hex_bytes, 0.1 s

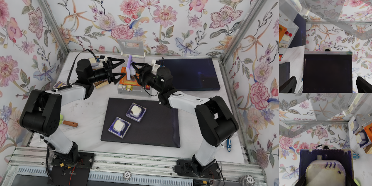R -23 614 551, -75 2 66, 1 100 -2, 51. L -81 617 555, 92 1 39, 0 -100 2, 94. Camera 865, 0 83 55, 100 -1 0

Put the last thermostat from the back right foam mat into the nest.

800800800800800800A16800800800800800800009
